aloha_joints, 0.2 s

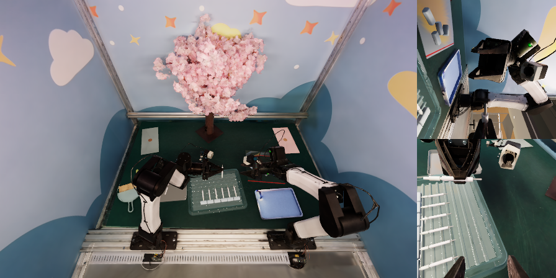R joints 12 83 41 -8 -51 -50, 298 -113 120, 25 84 -49, 97 -22 12, 45. L joints -24 114 39 75 68 -92, 284 5 136, -5 -100 0, 4 0 100, 4. Camera -128 66 883, 63 0 -77, 0 -100 0
[-0.426, 1.985, 0.675, 1.314, 1.190, -1.614, 0.04, 0.201, 1.454, 0.720, -0.132, -0.889, -0.875, 0.47]

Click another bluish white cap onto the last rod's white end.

[-0.428, 1.986, 0.669, 1.319, 1.182, -1.605, 0.01, 0.189, 1.510, 0.875, -0.441, -0.760, -0.490, 0.48]
